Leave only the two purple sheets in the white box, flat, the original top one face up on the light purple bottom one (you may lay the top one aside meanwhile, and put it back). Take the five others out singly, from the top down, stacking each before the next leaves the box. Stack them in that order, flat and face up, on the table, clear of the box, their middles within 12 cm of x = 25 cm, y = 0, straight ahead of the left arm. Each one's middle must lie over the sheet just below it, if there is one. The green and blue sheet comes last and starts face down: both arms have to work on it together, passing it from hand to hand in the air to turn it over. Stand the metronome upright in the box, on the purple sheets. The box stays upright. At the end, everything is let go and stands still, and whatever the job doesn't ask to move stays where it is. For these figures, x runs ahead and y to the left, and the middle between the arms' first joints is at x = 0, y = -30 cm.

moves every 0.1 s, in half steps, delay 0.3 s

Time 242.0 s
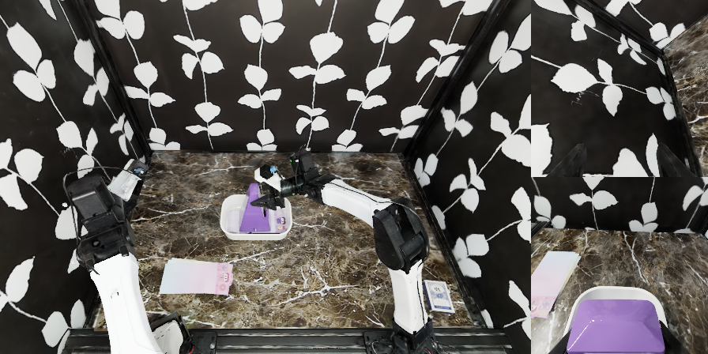C551 R486680379407535496495498600056 L399638357455534583559581499060

R498568500494498496490
R496572500494498496490
R498572502492498496490
R498576500492498494490
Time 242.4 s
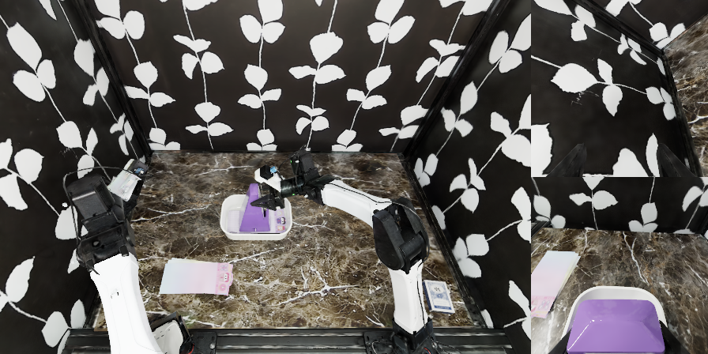C551 R486680379406535497495497600056 L399638357455534583559581499060

R498582500490498494490
R498584498490498492490
R498584498490498492490
R498584498490498492490
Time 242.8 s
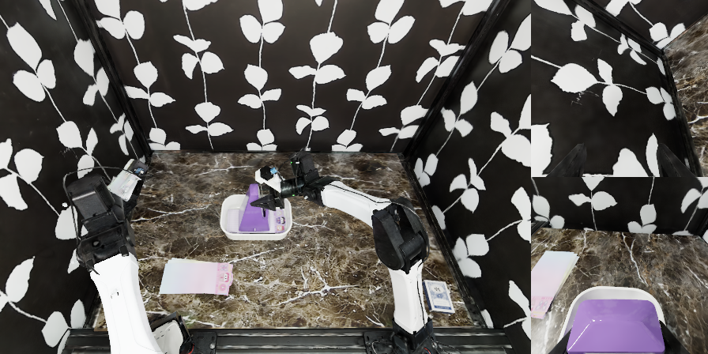C551 R486680379406534497496496600056 L399638357455534583559581499060

R500584498490498492490
R500584500490498490490
R500586500490498490490
R500584500488498491490
